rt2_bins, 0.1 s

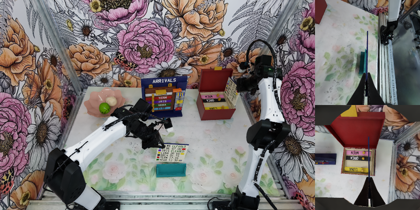R 524 -390 252, 55 8 -83, 13 -99 -1, 3. L 207 24 215, -16 -69 -71, -96 -6 28, 3. Camera -140 58 887, 65 -2 -76, -1 -100 2

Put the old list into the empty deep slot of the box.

0 127 128 127 128 129 129 255 129 128 129 128 127 128 255
